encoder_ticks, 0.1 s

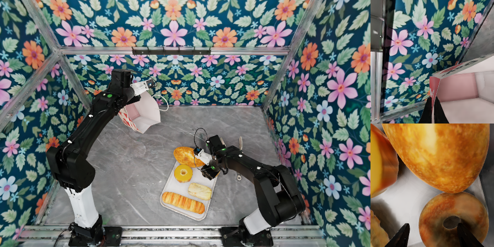R joints 21 89 50 -35 -7 -24, 273 -169 46, 19 20 -96, 75 -66 1, 62. L joints -16 111 114 -33 -13 62, 553 183 324, 87 -1 -49, -47 -32 -82, 3. Camera -117 -53 890, 63 0 -78, 0 -100 0
2291,3062,2614,1647,1971,1770,62,1863,3310,3349,1674,1896,2755,3

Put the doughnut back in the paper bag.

2295,3100,2591,1691,1977,1779,62,1863,3310,3349,1674,1896,2755,0
